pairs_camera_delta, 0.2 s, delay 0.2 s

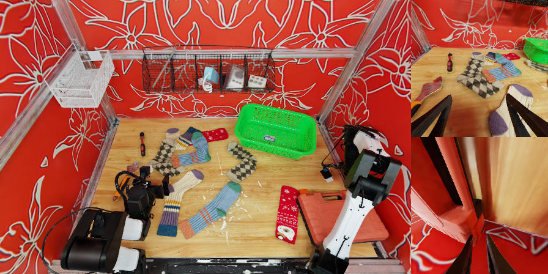R 603 202 901, 22 90 37, 12 -40 91, 21. L -203 161 899, 11 -56 82, 99 2 -12, 92. Camera 875, -1 -65 -76

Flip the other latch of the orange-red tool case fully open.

R: position x=+0 y=-3 z=-2 rotation rx=+1.4 ry=+0.5 rz=-0.4 grip=-1 | L: position x=+0 y=+0 z=+0
